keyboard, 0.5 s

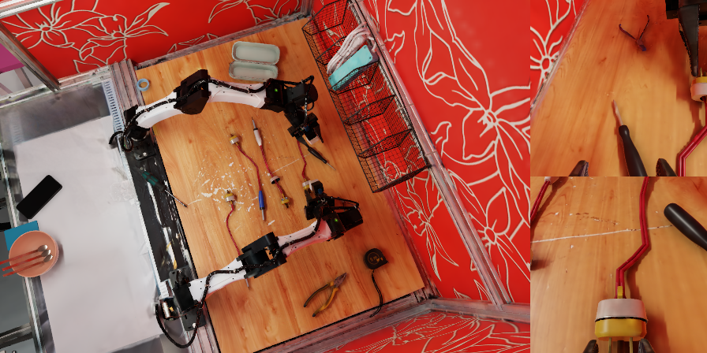R 164 1376 314, -31 50 81, 94 3 35, 26. L 176 1304 466, 56 54 -63, -82 26 -51, 43. Camera 1400, 1 97 26, 100 -1 0

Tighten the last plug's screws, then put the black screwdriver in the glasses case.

R> a41 r38 s49 k1 j1 z12 L> d8 f25 w9 k2 q5 j5 x1
